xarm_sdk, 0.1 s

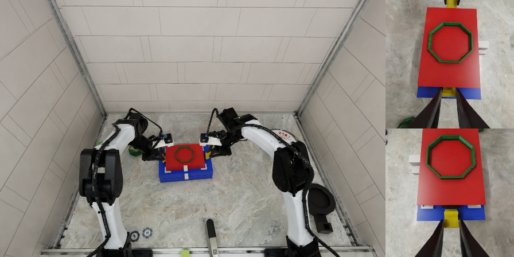R 403 -29 101, -4 56 -83, 100 8 0, 26. L 384 192 110, 5 -58 -81, -99 -11 2, 26. Camera -122 66 886, 65 -1 -76, -1 -100 1
right.set_servo_cartesian([403.1, -29.0, 100.5, 179.9, -34.3, 94.4])
right.set_gripper_position(245)
left.set_servo_cartesian([383.9, 192.4, 109.5, 178.9, -35.6, -83.2])
left.set_gripper_position(244)

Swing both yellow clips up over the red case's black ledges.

right.set_servo_cartesian([400.4, -17.3, 105.9, 180.7, -34.4, 94.0])
right.set_gripper_position(227)
left.set_servo_cartesian([382.8, 188.0, 105.6, 179.6, -34.6, -84.5])
left.set_gripper_position(227)
